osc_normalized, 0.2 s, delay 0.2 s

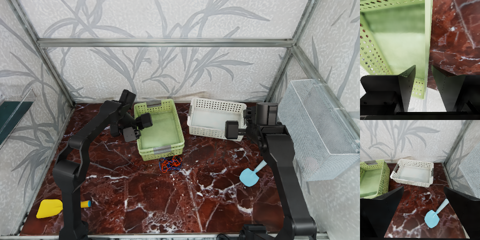R 350 -307 281, 77 -2 -64, -3 -100 0, 86. L 462 141 113, 30 -19 -93, -16 96 -25, 34. Camera -122 -55 887, 64 0 -77, -1 -100 0

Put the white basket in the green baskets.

[0.000, 0.000, 0.000, 0.000, 0.000, 0.000, -1.00, 0.003, 0.002, 0.049, 0.000, 0.000, 0.000, -0.17]
